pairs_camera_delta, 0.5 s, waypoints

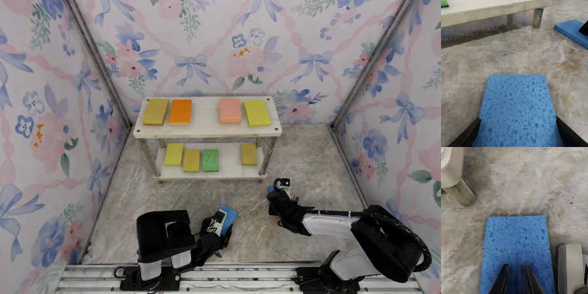R 247 229 912, 7 -9 99, 99 9 -6, 16. L 8 303 861, 44 -35 82, 87 38 -31, 72. Camera 872, 0 -63 -78

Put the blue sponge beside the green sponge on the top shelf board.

R: position x=-14 y=+4 z=-36 rotation rx=-3.2 ry=+2.0 rz=-1.2 grip=-1 | L: position x=-9 y=-3 z=-10 rotation rx=-3.1 ry=-5.0 rz=+5.4 grip=-22
